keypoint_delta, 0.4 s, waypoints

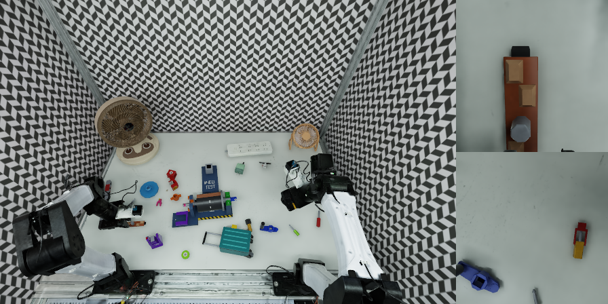R 232 687 362, -18 91 38, 91 1 42, 92. L -411 824 319, 26 97 1, 7 -1 -100, 24. Camera 871, -1 77 64, 100 1 0

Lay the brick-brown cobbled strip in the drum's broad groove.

R500500500496499499504499502 L504518507498501500498499509
